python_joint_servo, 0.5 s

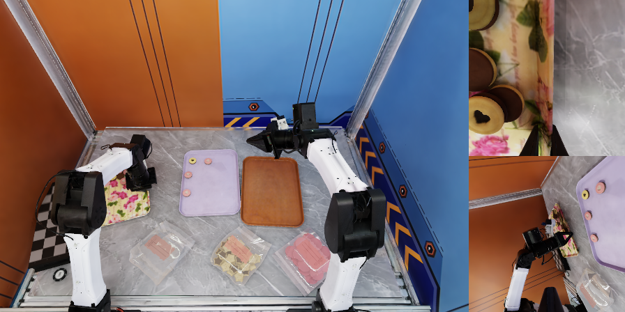R joints 7 108 95 -31 -56 58, 457 -114 259, 32 87 -38, -23 -32 -92, 0. L joints -6 125 95 -53 -2 -21, 439 271 19, 12 4 -99, 27 -96 -1, 11. Camera -128 -62 881, 64 0 -77, 0 -100 -1
right.servo_j([0.115, 1.886, 1.661, -0.542, -0.974, 1.018])
right.gripper.move(0.000)
left.servo_j([-0.096, 2.183, 1.652, -0.931, -0.040, -0.361])
left.gripper.move(0.011)

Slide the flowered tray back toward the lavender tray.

left.servo_j([-0.220, 2.190, 1.663, -0.946, -0.052, -0.455])
left.gripper.move(0.007)
